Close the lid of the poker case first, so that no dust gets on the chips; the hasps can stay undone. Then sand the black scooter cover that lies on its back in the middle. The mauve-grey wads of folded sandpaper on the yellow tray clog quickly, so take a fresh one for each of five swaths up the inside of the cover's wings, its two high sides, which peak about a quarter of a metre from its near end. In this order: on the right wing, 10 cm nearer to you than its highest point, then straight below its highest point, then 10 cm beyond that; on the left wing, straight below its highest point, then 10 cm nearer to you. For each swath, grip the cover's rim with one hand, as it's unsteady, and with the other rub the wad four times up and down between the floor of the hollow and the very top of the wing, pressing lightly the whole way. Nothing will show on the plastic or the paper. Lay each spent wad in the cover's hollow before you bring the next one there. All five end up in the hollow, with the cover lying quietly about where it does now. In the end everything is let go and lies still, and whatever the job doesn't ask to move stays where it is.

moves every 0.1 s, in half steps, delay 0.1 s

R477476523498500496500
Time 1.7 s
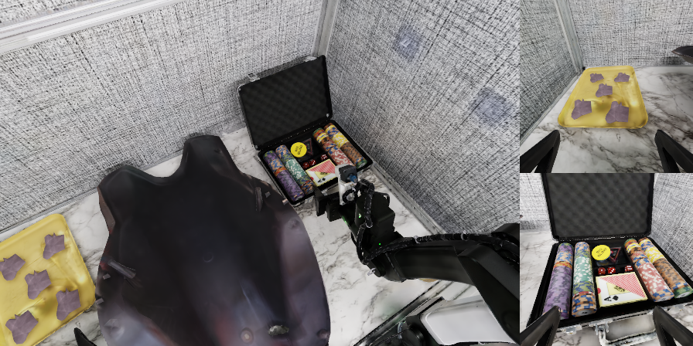C558 R541663346472532590595496531091 L395658251430516570572511569091

R454452547496500491500
R437442567497502489500
R433452570498504487500
R446486561492506482500
R450512557487508478500
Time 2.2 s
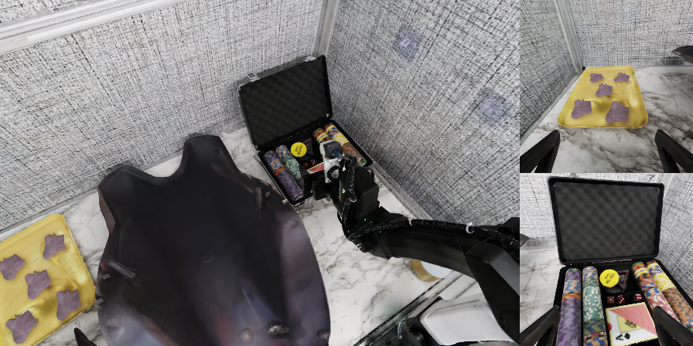C558 R531652356472531591595494532091 L395658251430516570572511569091

R452504558490510478500
R451488559495510481500
R450478561499510483500
R452478562500512484500
R453480560500512484500
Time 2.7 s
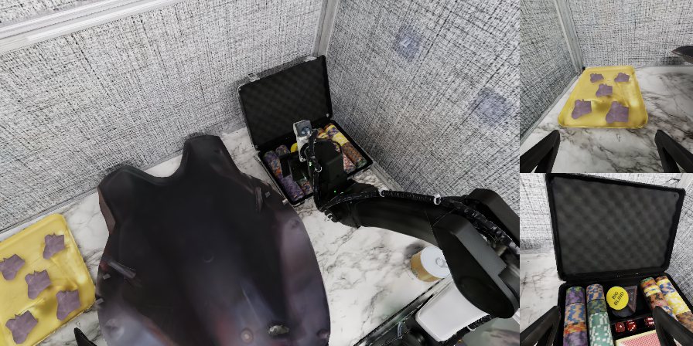C558 R519650368478537590595486529091 L395658251430516570572511569091

R452480558502512485500
R450478557502514485500
R449476556504514486500
R443476550505516487500
R440476546507516488500
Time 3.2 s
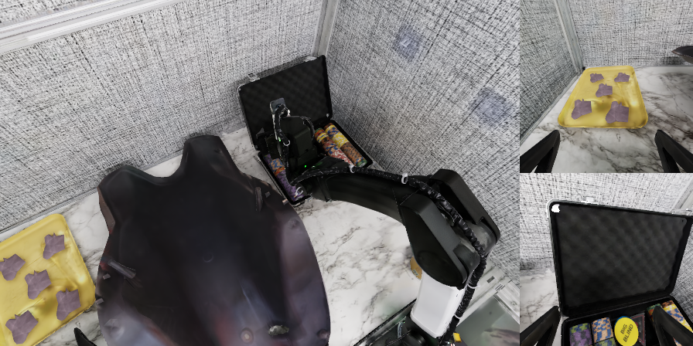C558 R507644381485535593595481523091 L395658251430516570572511569091

R441480542507516488500
R440482543509520489500
R446484540512522488500
R453488537511522490500
R465494528509520489500
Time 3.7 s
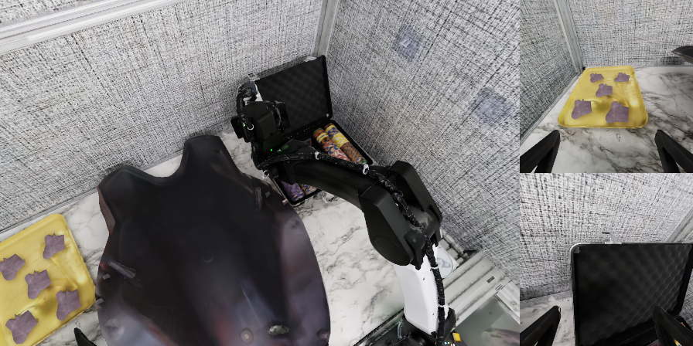C558 R493638390494528596596477513091 L395658251430516570572511569091

R476498525508520491500
R486498524508520491500
R490502522507520492500
R492504518507518492500
R491504516506514494500
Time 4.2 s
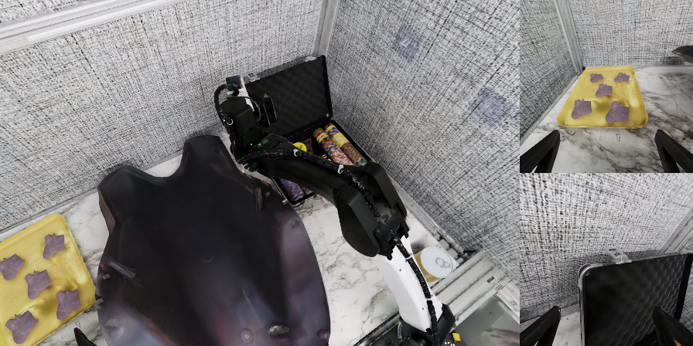C558 R487637396504522598596474502091 L395658251430516570572511569091

R490504513506512494500
R488504512505512496500
R488504512505512496500
R489506507503510495500
R495508501501508494500
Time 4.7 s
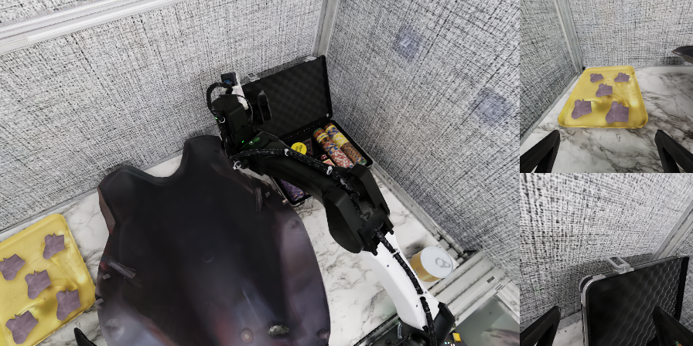C558 R485636399510518598596474495091 L395658251430516570572511569091

R497510498500506493500
R498508499499504495500
R496508500
R496508500
R497508498
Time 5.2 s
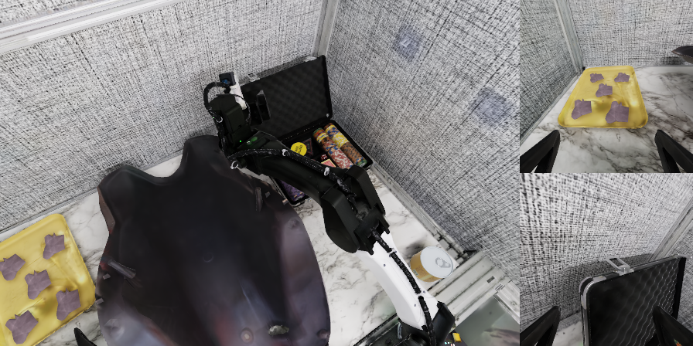C558 R485636399512517598596472493091 L395658251430516570572511569091

R497508498
hold
hold
hold
hold
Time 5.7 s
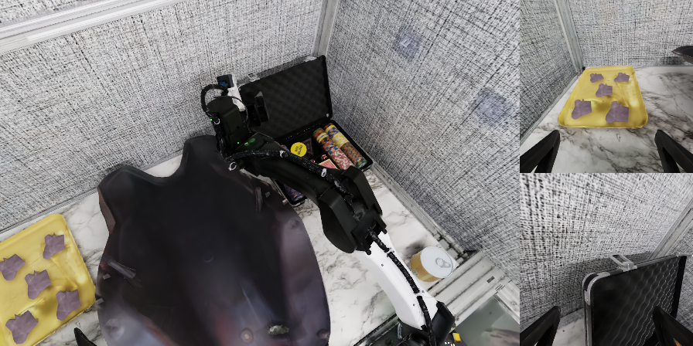C558 R484637399513518598595470493091 L395658251430516570572511569091

hold
R508518518
R514538536
R519558551
R524568561
R537546552
R540514538504496505500
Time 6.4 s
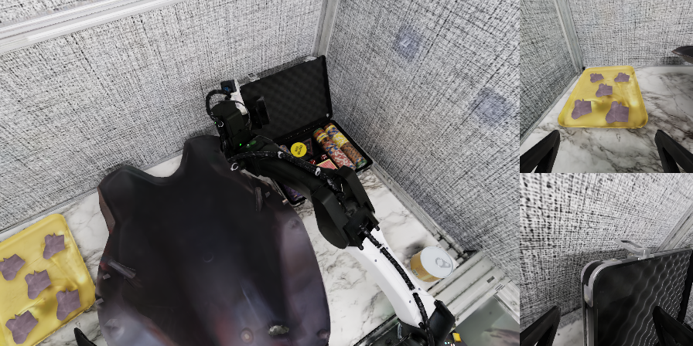C558 R487647404514519597595468492091 L395658251430516570572511569091

R533476508509500512500
R526458483510504518500
R524426468515508525500
R527390462520512533500
R526374455524516542500
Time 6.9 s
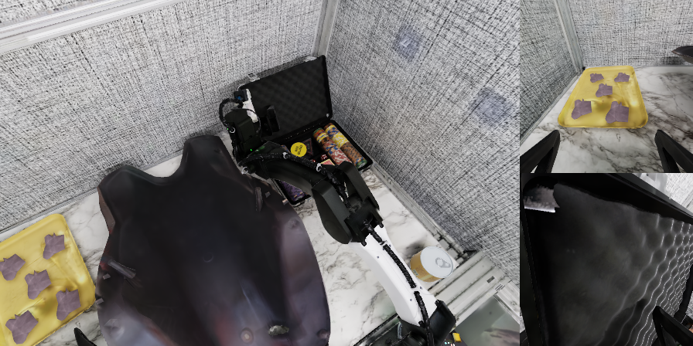C558 R494656405517522596594467490091 L395658251430516570572511569091

R529380450521520547500
R537394441517524554500
R548400435513528561500
R551410437508528565500
R552420440506528569500
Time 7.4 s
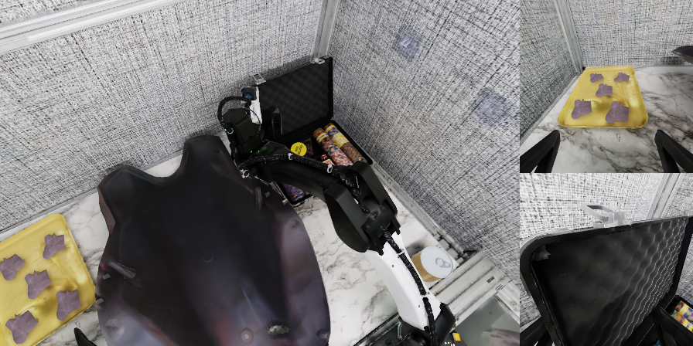C558 R496646395521523595598488482091 L395658251430516570572511569091

R545438455500526567500
R539458465492524565500
R531470479487522562488
R525472485483522560488
R528472477483524560486
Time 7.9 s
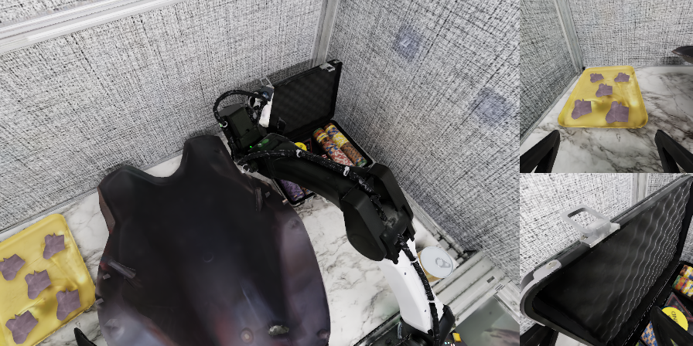C558 R497643388520536591594519472083 L395658251430516570572511569091

R533476468485526561492
R537484461488526560491
R544482454487528557494
R547480449485526556493
R549480448485526556500
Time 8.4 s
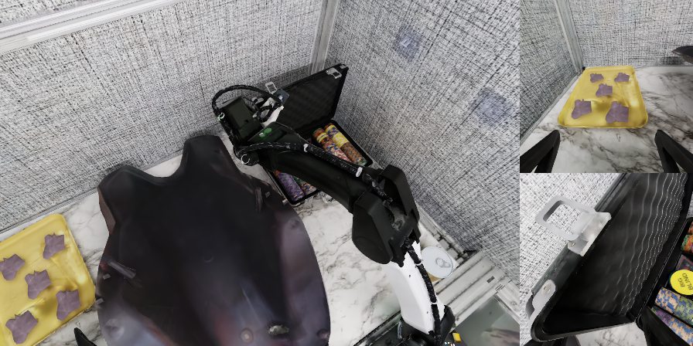C558 R496642382512551585579547461067 L395658251430516570572511569091

R552480447484524558495
R553480450483522557500
R556480449483518557495
R559482451483514557500
R565486448484508558495
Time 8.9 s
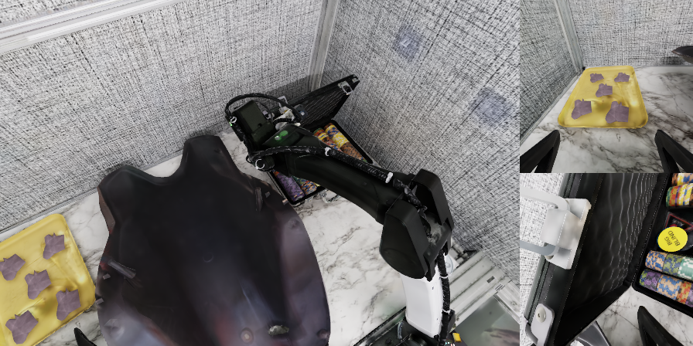C558 R498643370499564577559563449060 L395658251430516570572511569091

R569488450486504559500
R576498454494500557500
R581504462501500554500
R572492489506508541500
R572496501514510536500 L487514522490506494490
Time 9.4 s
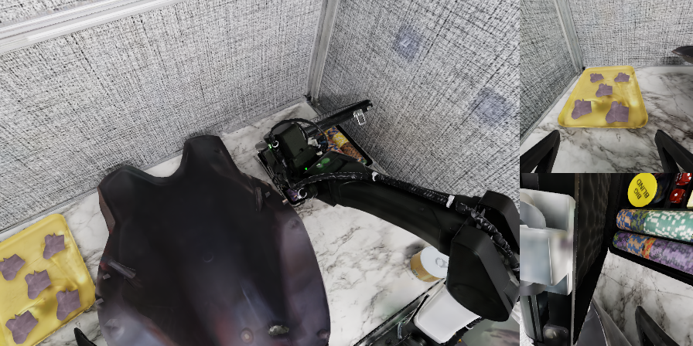C558 R504650353471570565545570445056 L395658251430516570572511569091

R573502506521512536500 L474528545479510488490
R574502509519516527500 L474526545481510489494
R575510511521520524495 L471538553475514483490
R572510519530522524495 L473556554465518477490
R574510520526524520500 L475548546470516480494
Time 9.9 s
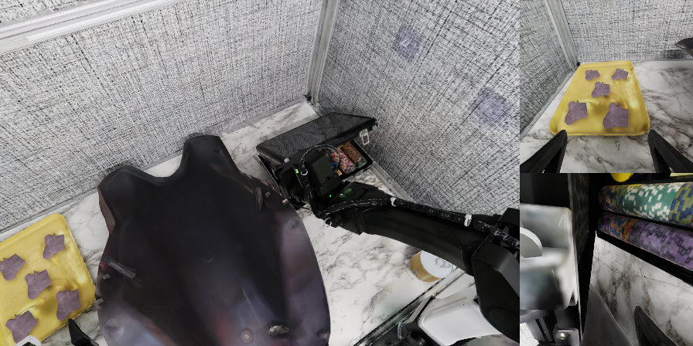C558 R507657345454563563537578450053 L390661257434526571575512565075

R576516521530528520500 L479546548468520476495
R570506532538530522500 L481556544463524471500
R568510531543532525500 L475558550459526467500
R566514530541530524500 L477556547460528465500
R534488520534518520500 L495550527468522472500
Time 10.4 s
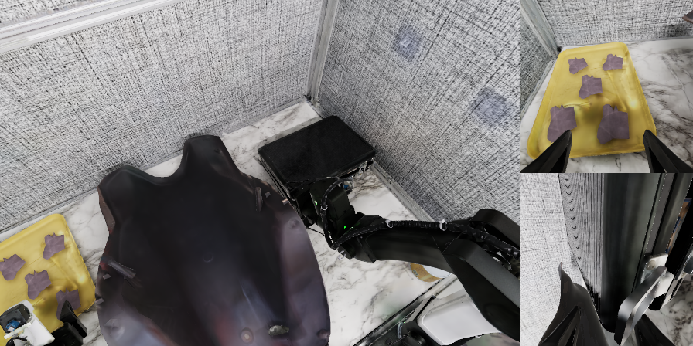C558 R516671341454553571529585456051 L381666268446546571583511555068

R518466513533512522500 L503552518466522471500
R522474506526512515500 L505550515467522469500
R522476502524510514500 L497538517473520475500
R524478495517510510500 L497534512480516479500
R524480491514508508500 L504536505482514483500
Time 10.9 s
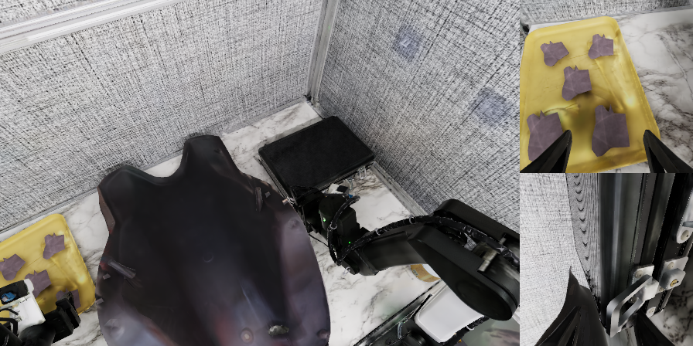C558 R518672341453540578520592465051 L378671273462564567589506544068

R523480488510508506500 L505534508486512485500
R523482488509506505500 L501526510489510487500
R522482487507506504500 L496518511492510490500
R522482483507504504500 L495516513493508491500
R520484482507504504500 L494516510493508491500
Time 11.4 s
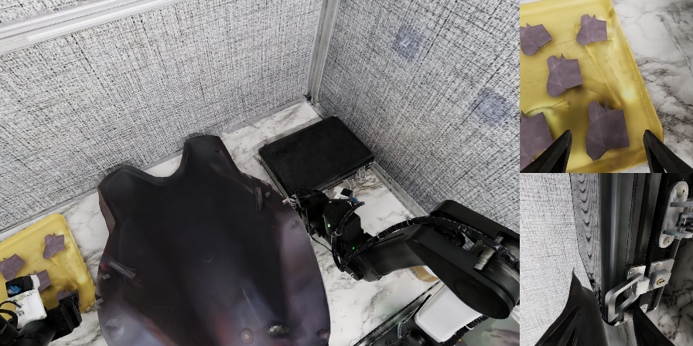C558 R521672340454538581519593467051 L378677274471572563592502540068

R518484485505502503500 L498512508495506492500
R511478490506502506500 L499506506496506495500
R507476492506500506500 L500502504
R507480492506500506500 L499500506
R507482492506500506500 L499500506
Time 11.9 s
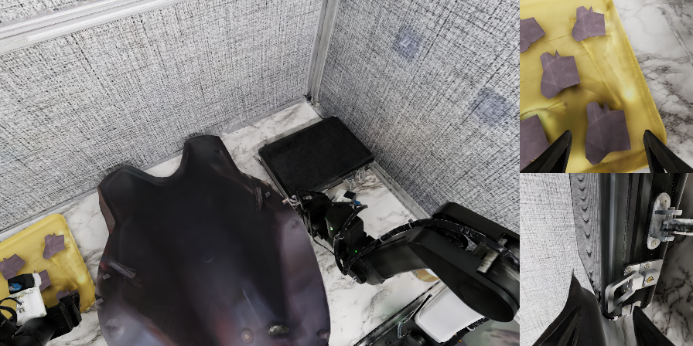C558 R522672339455538581519593468051 L378678275474574562592500538068

R507482492504500505500 L496500507
R504484493 L497500505
R502486497
R501496498
R502504497
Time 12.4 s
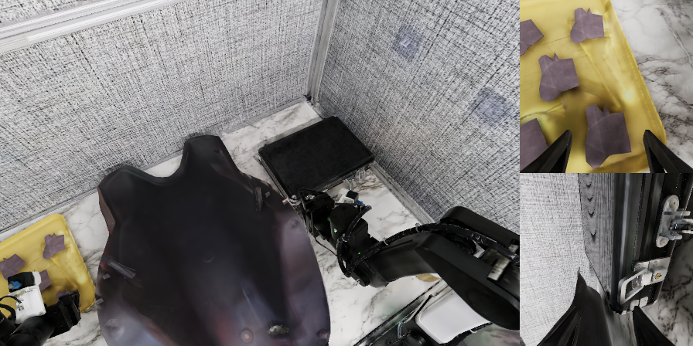C558 R523669338455534582517594470051 L378678275476574562593500537068

R501504498
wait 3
L498512503
L497522505
L497526505
L496520507
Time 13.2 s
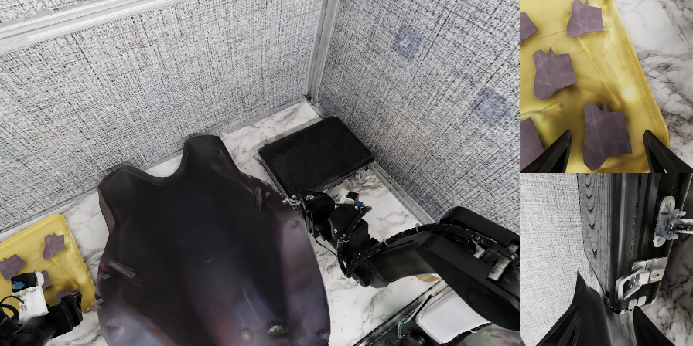C558 R523669338455535582517594470051 L378681275477576561593499536068

L495510509
L495508509505500503500
L499512506
L500516504
L501514503
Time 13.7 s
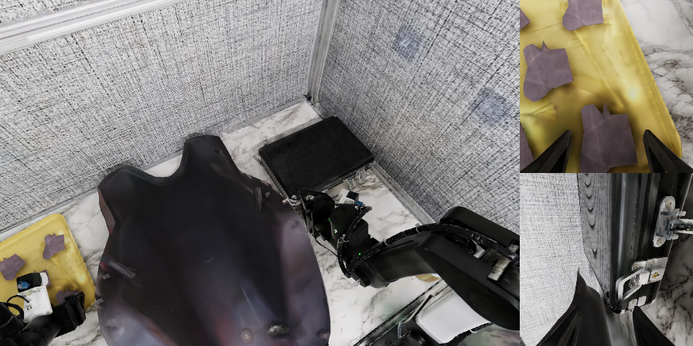C558 R523669338455535582517594470051 L378685276477576561593499536068

L501510503
L503508499
L503506499
L504506498
L504506498
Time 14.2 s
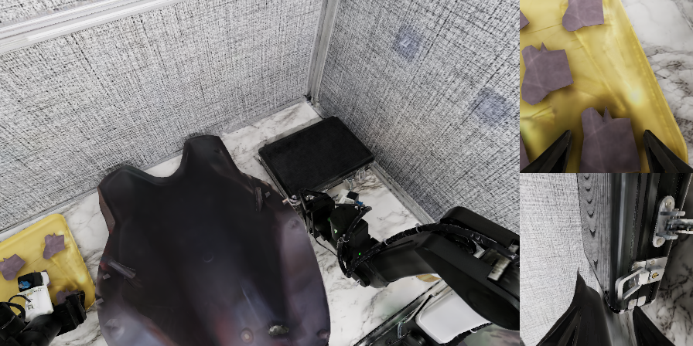C558 R523669338455535582517594469051 L377685277476575562593499536068

L504506498
L505508496
L505508496
L504504498
hold
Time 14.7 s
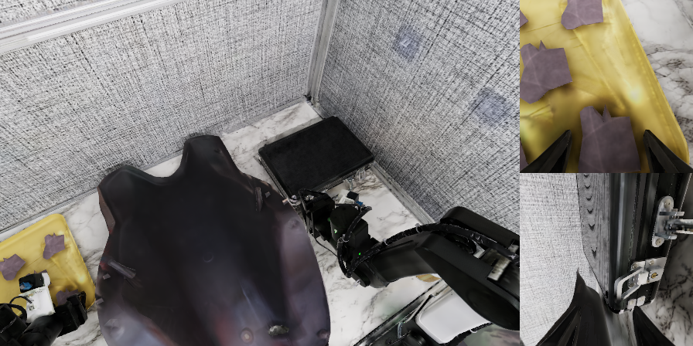C558 R523670338455535582517594469051 L377686276476574562593500536068

hold
R493482496499488495500 L503502499500498500460
R487462490495476488500 L503502499500500500460
R470454503492464482500 L501502498498500499460
R456460523490456478500 L501502498498498499460
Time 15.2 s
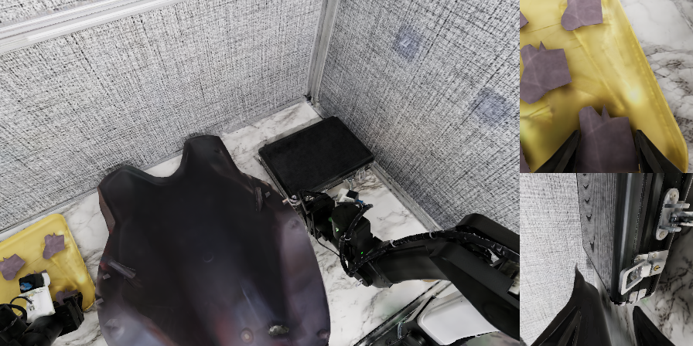C558 R522666337451537579520593469051 L377686276476574563593500536052

R447492531482452471495 L501502498498498499460
R446516524476448470495
R454528515475450471500 L504472500
R462530510476456474500 L511444502496494500490
R467526508478460478500 L512414503496492500490
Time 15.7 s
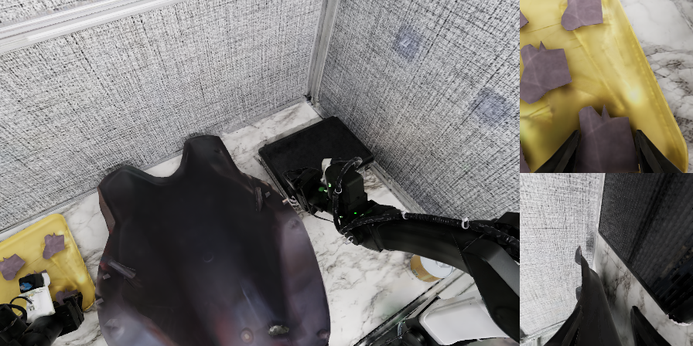C558 R512659345437547562537588470047 L378686276476574562593499537052

R477520503484470484500 L509416505497492501490
R479512504487470487500 L506396513501490505490
R482510508486468489500 L509390512501484505490
R475502518486466489500 L517382510499482506490
R482500515491474492500 L510398511501484505490
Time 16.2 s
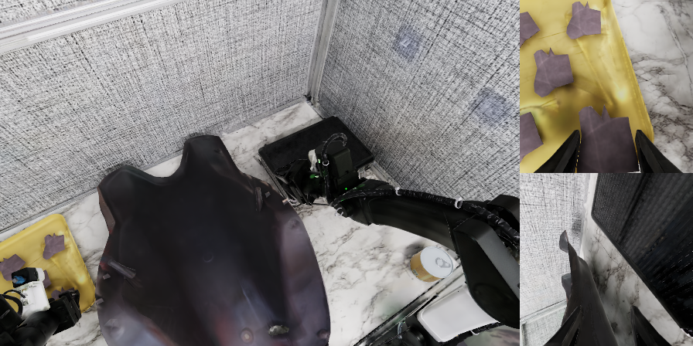C558 R507660348432558545550581470047 L381675276474578557591499541052

R483502506490472494500 L508394502500482507490
R482504503485468494500 L508396491499478506490
R478500513485466494500 L511384486499474506490
R485498510489474496500 L507396492502480508490
R487498502488472497500 L509394489504478509490
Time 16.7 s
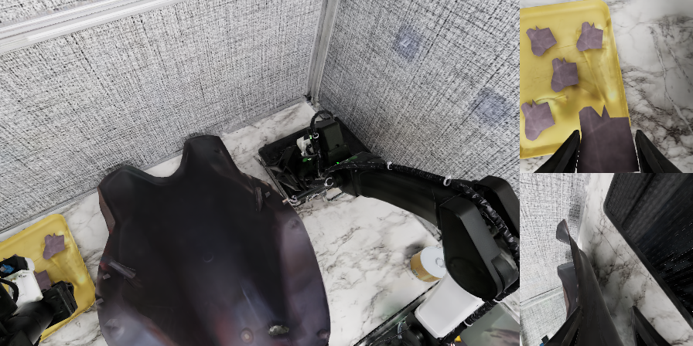C558 R503658352428562531556578473047 L385661277468579552587502550052

R485500498485468498500 L513396482502476508490
R480496507485464498500 L520388477500474507490
R487498502488472500500 L514398485505480508490
R491498492487472502500 L520396482507480509490
R489498487485470503500 L528400477505478508490
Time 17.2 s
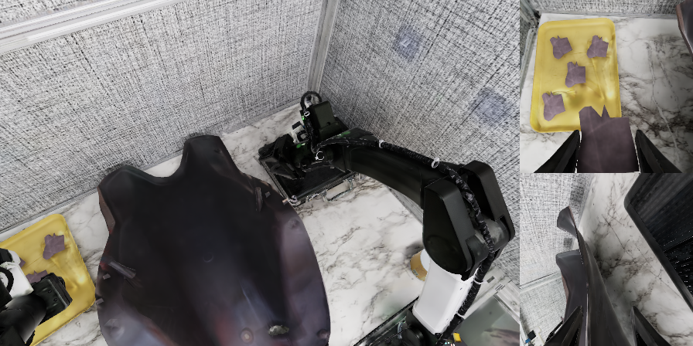C558 R499655354425564516561576478047 L389648276461579548581504559052

R483492497485466503500 L540394475505478508490
R489496496488472505500 L531404483508482507490
R491496488485472505500 L534406478509482508490
R490498478483470506500 L542412476508482507490
R483494485482466508500 L552408475506482506490
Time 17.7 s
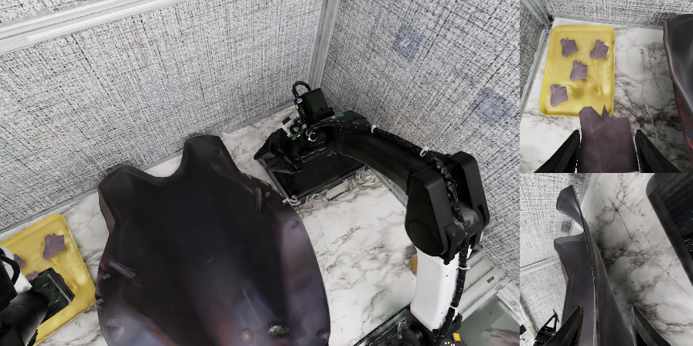C558 R495653355423564500563576484047 L396637274457578545575505565052

R489496484487474506500 L542416480509486505490
R489500475484472507500 L544418477511484504490
R490502466482470508500 L551424472510482503490
R479500469481466512500 L563420472510482503490
R485504470483474509500 L550426478511486504490
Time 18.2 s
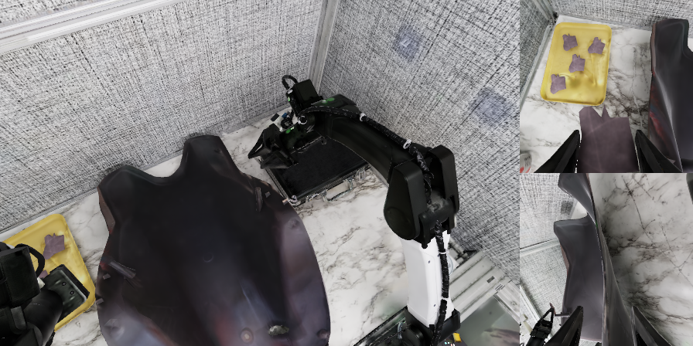C558 R491651354422561485563577490047 L408628273455578543572504569052

R496506472484482507500 L548434470512486503490
R501504475488490505500 L554442467511484502490
R499500483490492506500 L568440468511484502490
R497500489492494505500 L552442475512486503490
R496500491492494505500 L549450468511484502490
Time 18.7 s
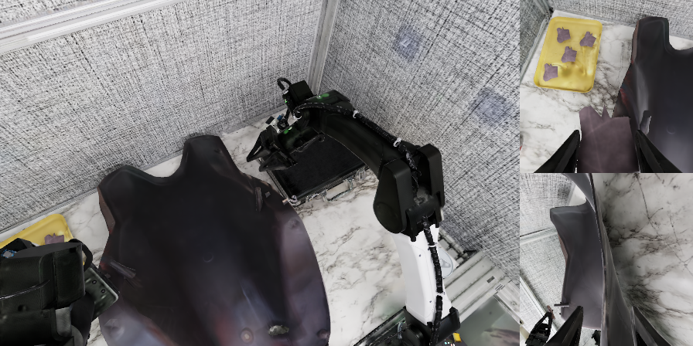C558 R491651352423559477563577491047 L423623272455578543570501571052

R497502494495496504500 L550458462508484502490
R498504496 L563460460508484502490
L549460468510488503490
L542470464508486502490
L544478461507484504490
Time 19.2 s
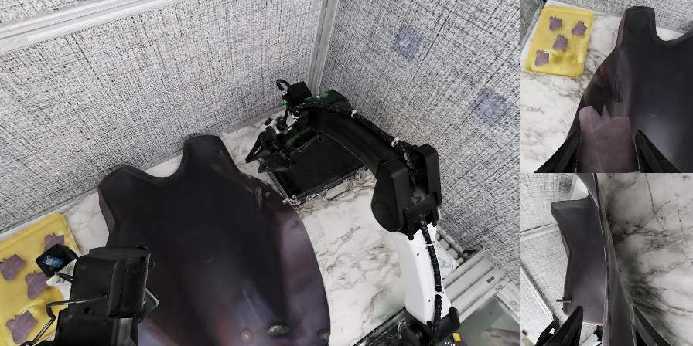C558 R490651351422557474561579490047 L437621270456579543568499573052

L554482460506484506490
L545480466506488506490
L528484468505486508490
L516486472505486508490
L515490474502488508490
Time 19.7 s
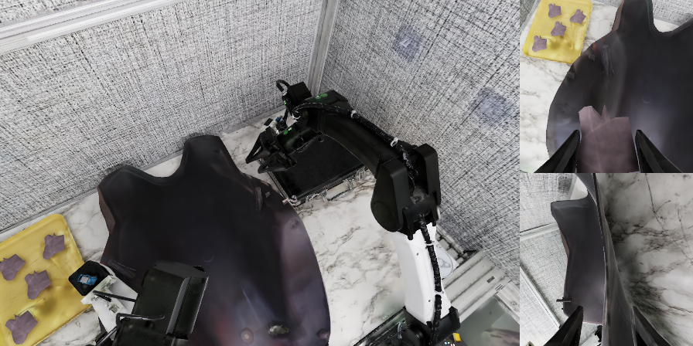C558 R490651351422557473561579490047 L449622265454579541565498576052

L518492478502490508490
L509492480502492508490
L504488481502492508490
L501486482502492508490
L500488484501494510490
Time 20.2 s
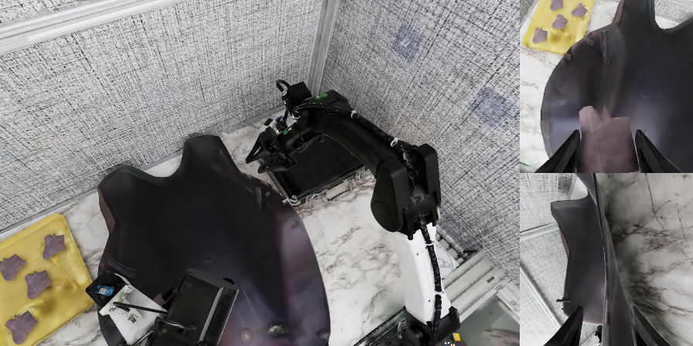C558 R490651351422557473561579490047 L454623263453579540563497578052

L502490485501494510490
L502488485501496510490
L496486486501496510490
L490484489501496510490
L486482492501496510490
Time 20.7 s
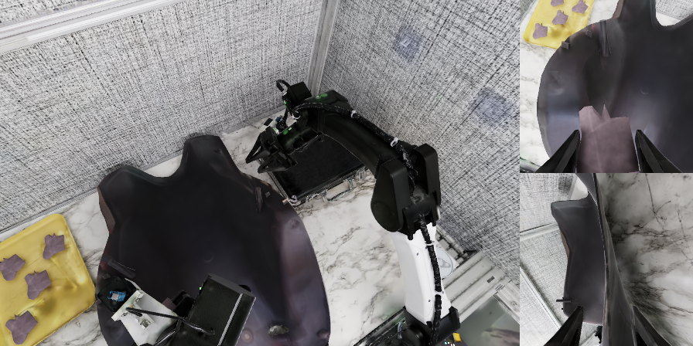C558 R490651351422557473561579490047 L457625262453579540562498578052

L486482492501498510490
L486480492502498508490
L486480492502498508490
L490480494502498508490
L493484496
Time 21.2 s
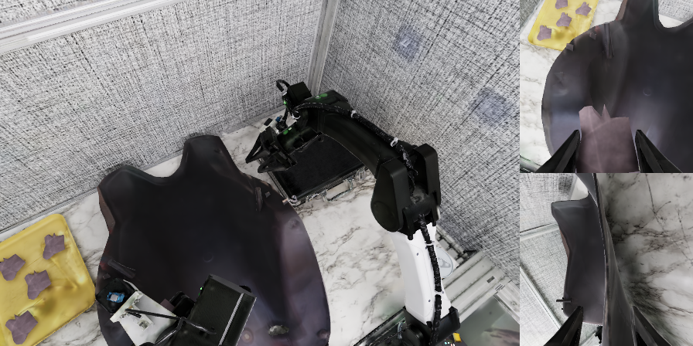C558 R490651351422557474561579490047 L456624261450578539561499579052

L495490497
L497498498
hold
hold
hold
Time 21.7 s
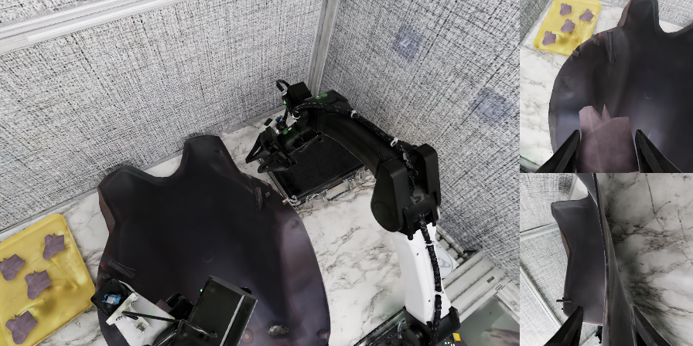C558 R490651351422557474561579490047 L455622261448576539561501579052

R485512494 L521522508508498491490
R470524487 L539544516514494485490
R464530483 L549556520516492481490
R458528480499500502500 L557562525520490477490
R459520487 L563566528525486473490
R463518492 L567574528526486471490
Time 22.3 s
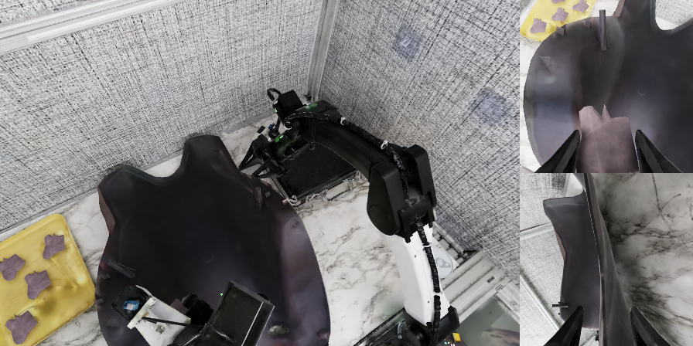C558 R485657348423557472562578489047 L461629262451576542558492581052

R462516494 L570576527525486469490
R460520493 L572578528527486467490
R461524491 L570574527524486468490
R473520495502500501485 L571578526525486466490
R485516498500500500485 L572580524526486464490
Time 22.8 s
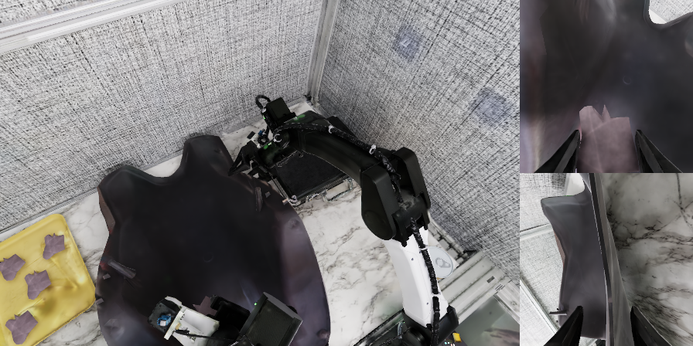C558 R478659346422556473560579490043 L472642265458575550549473583052

R496514502500502500492 L568576519524486468490
R498508503500502500485 L569578517523486465490
R499508502501500498485 L569578517523486465490
R502506501501500498492 L562576513522488467490
R500506500500500500492 L554574511520490470490
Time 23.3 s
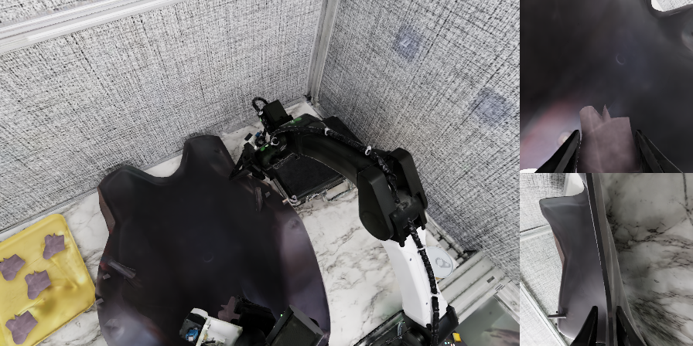C558 R477661346422556473560579490018 L483656267466574557537455581052

R500504500500500500493 L545566510518490473490
L536558510516492477490
L531550511511494481490
L521536508508496486490
L515532506506498490490
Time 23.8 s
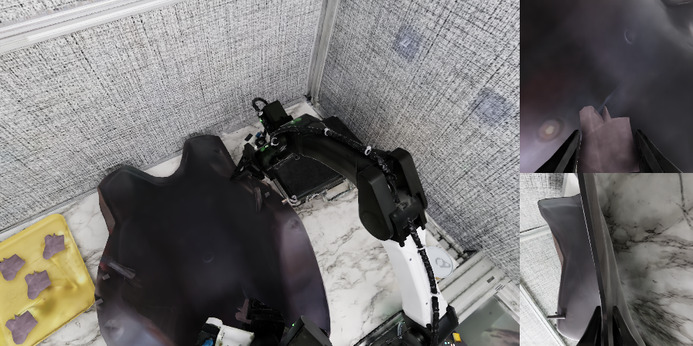C558 R477661346422557474561579490011 L490666268472573562527444578052

L511532502504500493490
L507536500
L507536500
L505536499
L505536499
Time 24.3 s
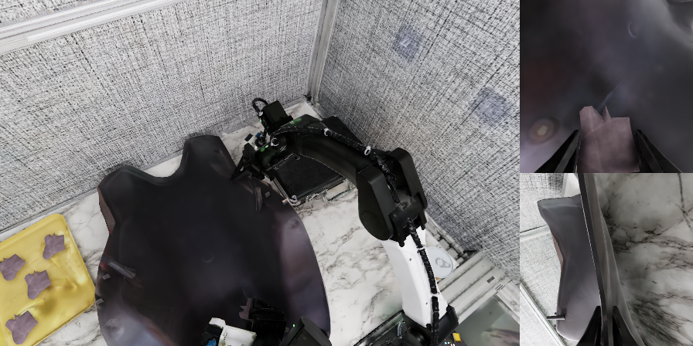C558 R477662346422557474561579490011 L491669269473572564524441577052

L505534496
R501498498500500500494 L505528496
R499498497500500500494 L502522497
L500518496
R497492498 L500518496
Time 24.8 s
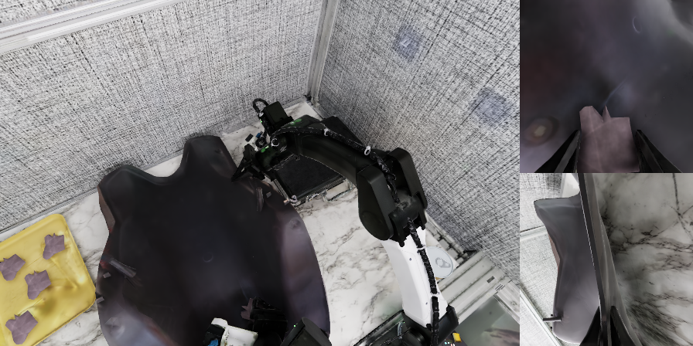C558 R477662346423558474561578491008 L492672269474572564524440576052

R497492498 L499520495
R497492498 L499518495
R497492498 L500516496
R497492498 L501510498
R497492498 L503504499
